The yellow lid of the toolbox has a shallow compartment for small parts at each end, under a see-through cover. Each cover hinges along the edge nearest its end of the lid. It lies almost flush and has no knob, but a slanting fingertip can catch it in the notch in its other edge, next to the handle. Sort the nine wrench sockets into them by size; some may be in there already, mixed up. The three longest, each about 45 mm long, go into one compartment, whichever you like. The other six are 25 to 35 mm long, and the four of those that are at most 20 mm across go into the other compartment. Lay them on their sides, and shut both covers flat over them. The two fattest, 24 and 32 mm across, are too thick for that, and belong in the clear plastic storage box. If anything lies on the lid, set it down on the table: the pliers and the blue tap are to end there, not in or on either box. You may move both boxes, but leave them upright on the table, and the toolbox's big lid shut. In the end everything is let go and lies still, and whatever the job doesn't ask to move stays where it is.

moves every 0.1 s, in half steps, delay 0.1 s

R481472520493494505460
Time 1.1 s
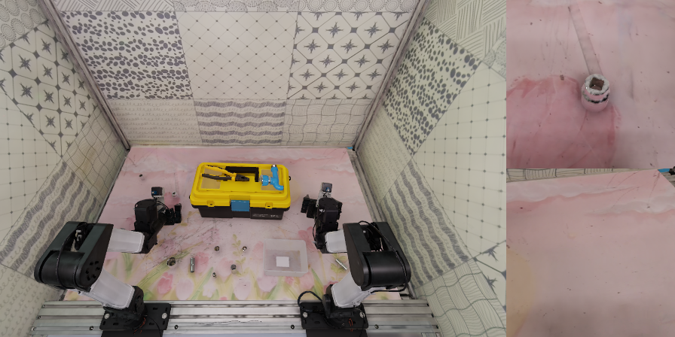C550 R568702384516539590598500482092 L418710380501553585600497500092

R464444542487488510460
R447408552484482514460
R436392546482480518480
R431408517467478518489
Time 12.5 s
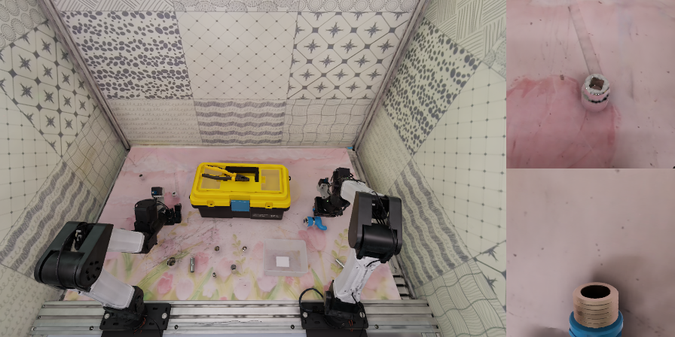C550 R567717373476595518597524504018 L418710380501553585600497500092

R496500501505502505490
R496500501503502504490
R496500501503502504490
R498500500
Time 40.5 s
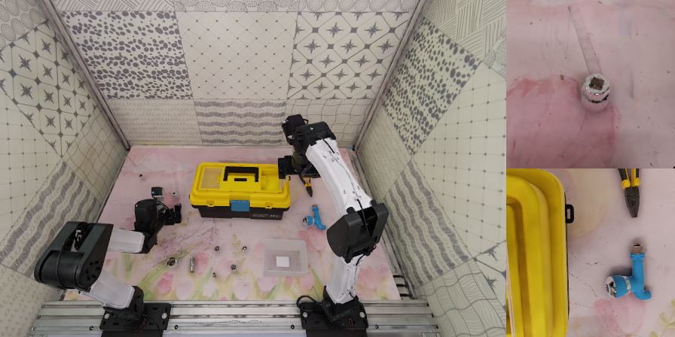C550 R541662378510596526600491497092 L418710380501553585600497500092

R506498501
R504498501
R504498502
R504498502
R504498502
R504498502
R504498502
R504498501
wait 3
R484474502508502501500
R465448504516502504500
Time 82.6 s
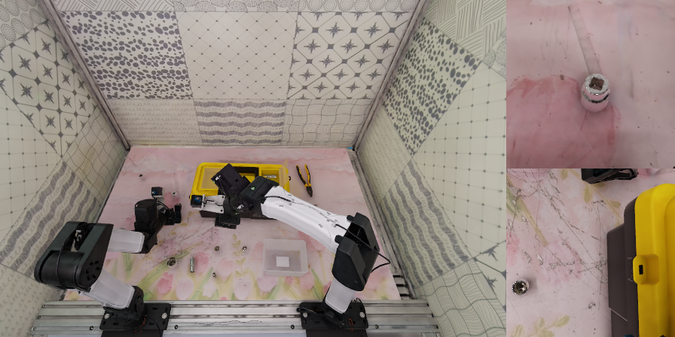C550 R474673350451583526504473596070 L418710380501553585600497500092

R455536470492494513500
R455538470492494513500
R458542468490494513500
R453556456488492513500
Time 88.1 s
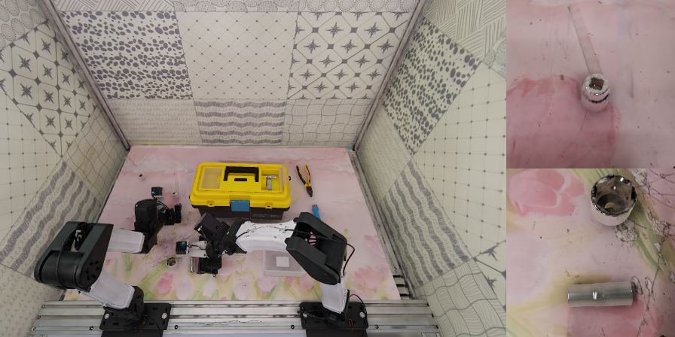C550 R456710323442581493490501600070 L418710380501553585600497500092

R467524506503496504500
R465524508503496504500
R469526506
R473526507
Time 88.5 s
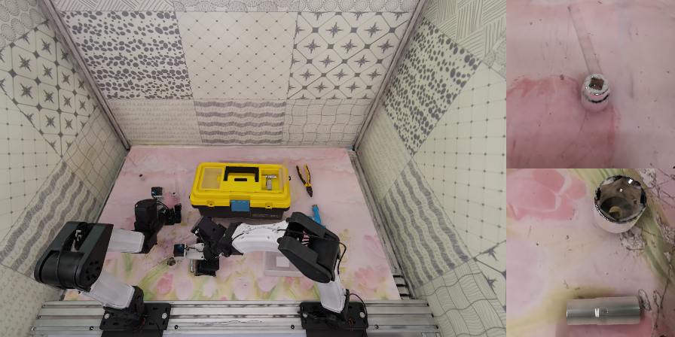C550 R453712323442581493489501599070 L418710380501553585600497500092

R475526507
R475524507
R477524507
R479522507
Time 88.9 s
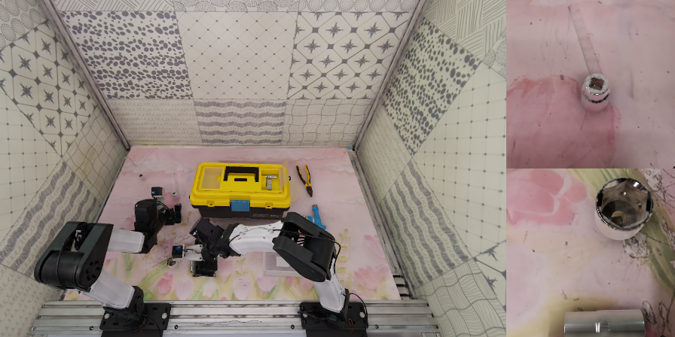C550 R452714323442581492488501599070 L418710380501553585600497500092

R481520508
R481516508
R483516508
R485514508
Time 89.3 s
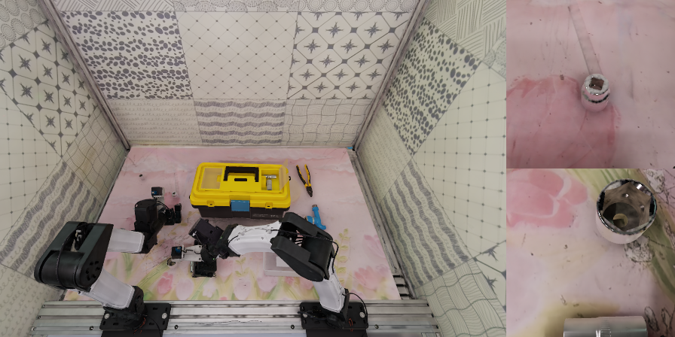C550 R451715323442581492488501599070 L418710380501553585600497500092

R485516508
R487516508
R489514507
R496508503
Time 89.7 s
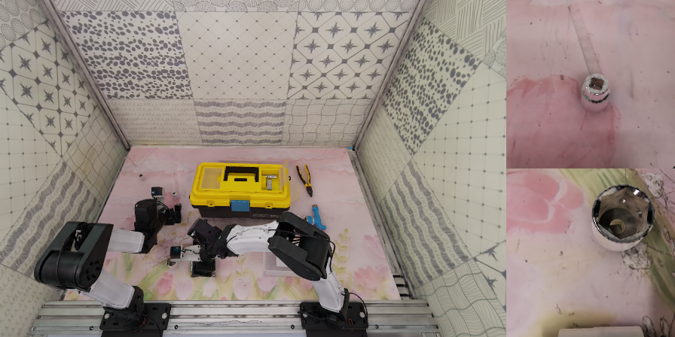C550 R450717323442581492488501599070 L418710380501553585600497500092

R498502504
R498498504
hold
hold
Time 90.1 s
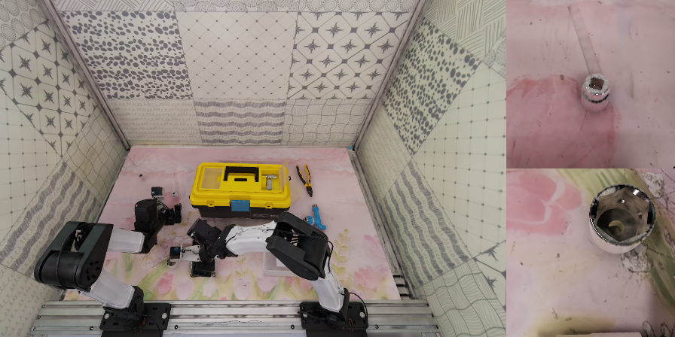C550 R449717323441581493488500599070 L418710380501553585600497500092

hold
hold
hold
R502502500500500500460
R502502500500500500460
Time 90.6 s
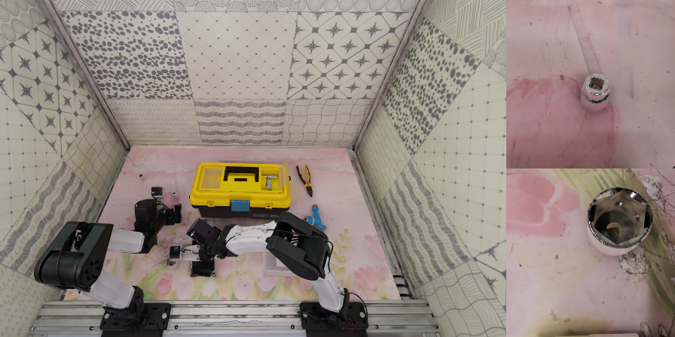C550 R449717324441580493488500599060 L418710380501553585600497500092

R502502500500500500460
R502502500500500500460
R502502500500500500460
R502502500500500500460
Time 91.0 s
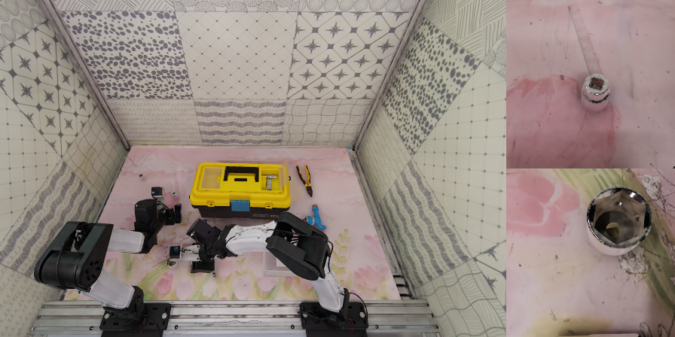C550 R449717324441581493488500599046 L418710380501553585600497500092

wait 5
R502502498
R502504498
R502502498
hold
hold
hold
hold
R506472503
R509442507500502498490
R535410529507506495490
R556378549511508491490
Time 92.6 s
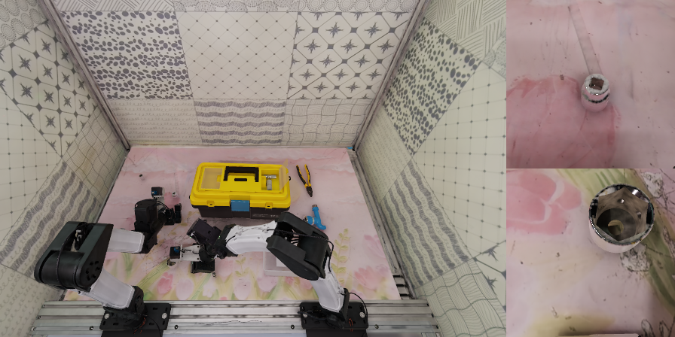C550 R450716323443582493488501599046 L418710380501553585600497500092

R574356572519512494490
R553382557516510498490
R564396549517508494490
R579408544516508486490
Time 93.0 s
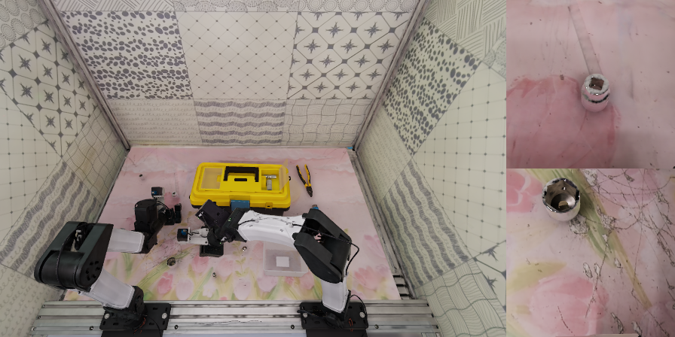C550 R459701333445583502494494600046 L418710380501553585600497500092

R596398555516508482490
R606378570522510483490
R608372574524510483490
R610382570523508477490
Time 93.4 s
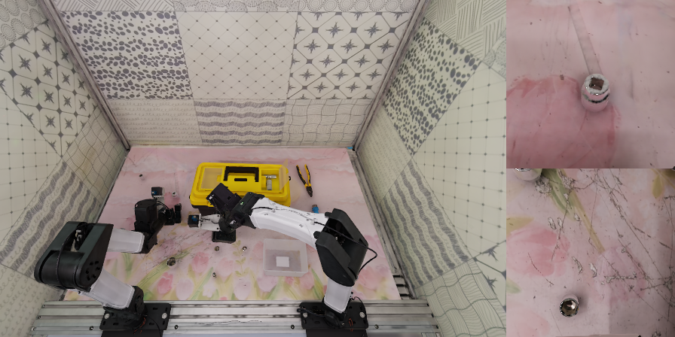C550 R472689342452587511498487599046 L418710380501553585600497500092

R612394569522508473490
R605414562518506470490
R598430551514506472490
R589442544512504471490
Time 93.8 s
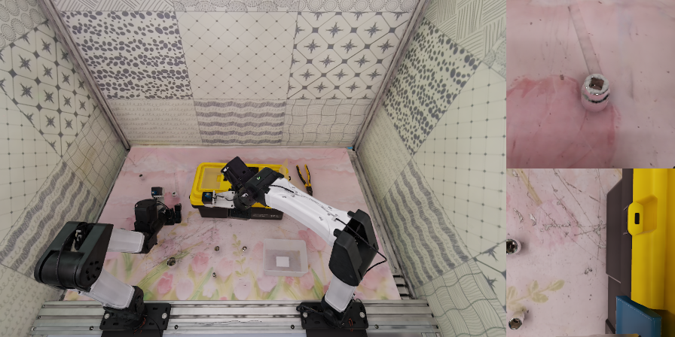C550 R486674356462590524502475597046 L418710380501553585600497500092

R567462529507502477490
R564472534503504476490
R567480541501506474490
R576474554502508472490
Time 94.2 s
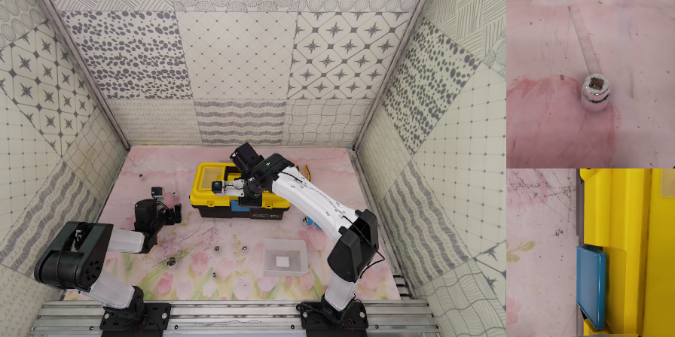C550 R495669363472592528501471596046 L418710380501553585600497500092

R563476540501506476490
R566478535499506476490
R570484535497508473490
R575486542497508473490
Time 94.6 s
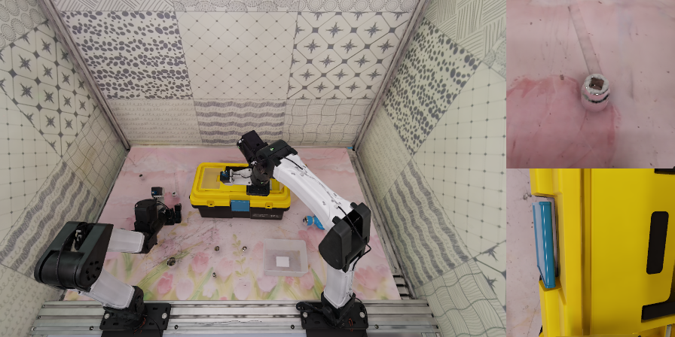C550 R504666371483594530502470595046 L418710380501553585600497500092

R570488535497508475490
R563490524495506477490
R553490515494504481490
R549490512496504483490
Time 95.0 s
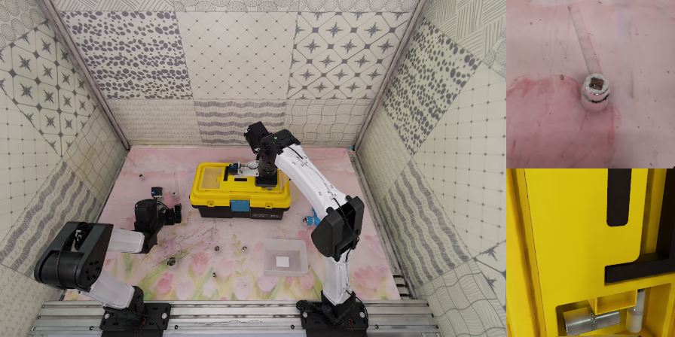C550 R512666379494595530503470595046 L418710380501553585600497500092

R545492510496506485490
R539490507496504487490
R530490504497504490490
R528490502497502492490
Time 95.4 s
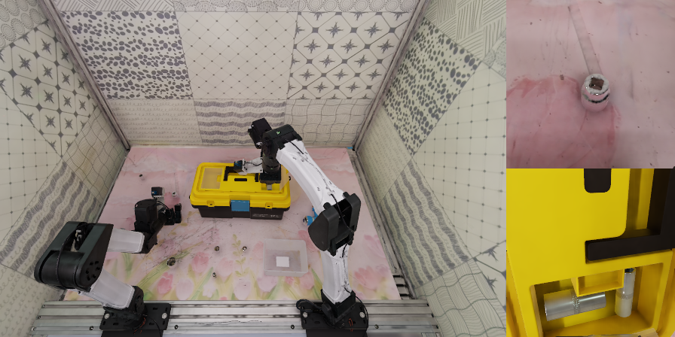C550 R517666382500596529504471596046 L418710380501553585600497500092

R528492500497502492490
R528490504497504492490
R530490504497504492490
R526490501499504492490
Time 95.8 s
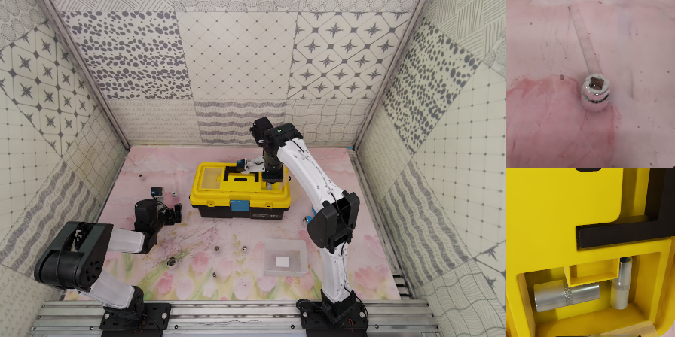C550 R519667384502596528504472596046 L418710380501553585600497500092

R521492497499502494490
R517490494
R515490494
R515490494
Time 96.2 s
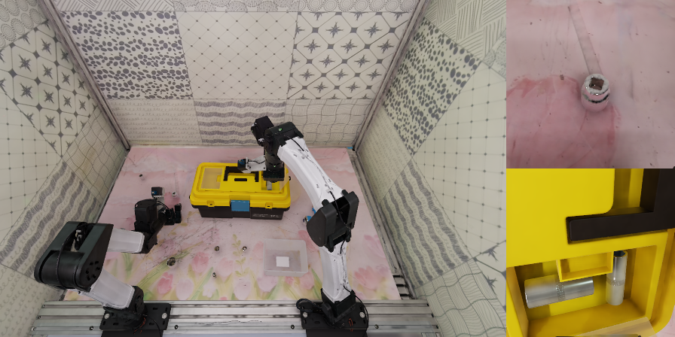C550 R520667384504596528504472596046 L418710380501553585600497500092

R513490492
R511490493
R507490495
R504490499
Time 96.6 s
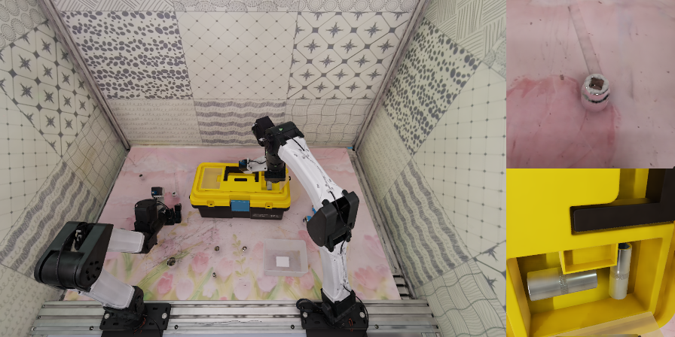C550 R522667384506596527504473596046 L418710380501553585600497500092

R502494498
R502496500
hold
hold
